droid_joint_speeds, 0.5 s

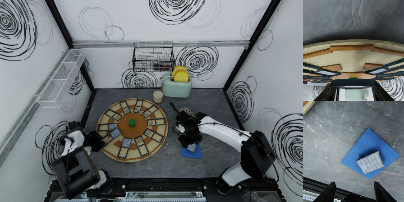R joints 38 90 64 -65 -1 9, 208 -142 99, -2 -1 -100, 48 -88 0, 62. L joints 32 77 42 -49 28 -100, 229 362 81, 35 -34 -87, 73 68 3, 53. Camera -123 66 885, 64 0 -77, 0 -100 0

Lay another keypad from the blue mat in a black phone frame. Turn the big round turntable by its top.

[-0.19, -0.04, -0.18, 0.14, -0.01, -0.75, 0.34, 0.01, 0.08, -0.08, 0.15, 0.01, 0.01, 0.55]
